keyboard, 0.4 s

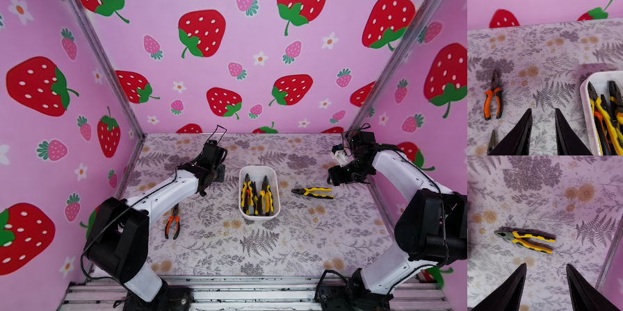R 407 676 430, -5 97 26, 99 1 17, 64. L -85 656 463, 3 77 63, 100 3 -9, 33. Camera 797, 0 77 64, 100 1 0

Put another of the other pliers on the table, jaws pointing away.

L> d101 f1 w5 k5 e1 j4 x1
